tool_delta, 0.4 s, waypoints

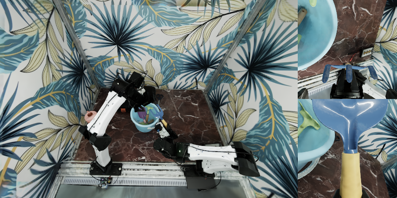R 132 672 315, 4 22 97, 77 -63 12, 21. L 19 547 381, 60 79 8, 78 -61 13, 92. Camera 886, 2 78 62, 100 -3 0

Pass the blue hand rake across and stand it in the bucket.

R500500500500500500479 L508502558500501505501
